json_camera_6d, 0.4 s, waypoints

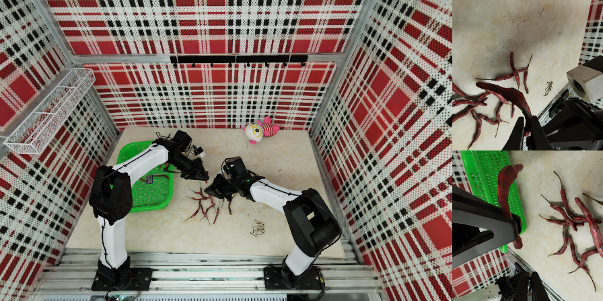R -75 166 849, -81 26 52, 55 66 51, 3. L -88 116 884, 70 55 46, 70 -36 -62, 6. Camera 878, 0 -64 -77
{"right": {"position": [-0.075, 0.166, 0.849], "rotation": [0.211, -0.701, 0.681, 0.546, 0.662, 0.513], "gripper": 0.003}, "left": {"position": [-0.088, 0.116, 0.884], "rotation": [0.175, -0.751, 0.637, 0.697, -0.362, -0.619], "gripper": 0.006}}

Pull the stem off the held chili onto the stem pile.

{"right": {"position": [0.074, 0.238, 0.820], "rotation": [0.027, -0.761, 0.648, 0.746, 0.447, 0.493], "gripper": 0.002}, "left": {"position": [-0.234, 0.117, 0.861], "rotation": [0.076, -0.763, 0.642, 0.912, -0.207, -0.354], "gripper": 0.003}}
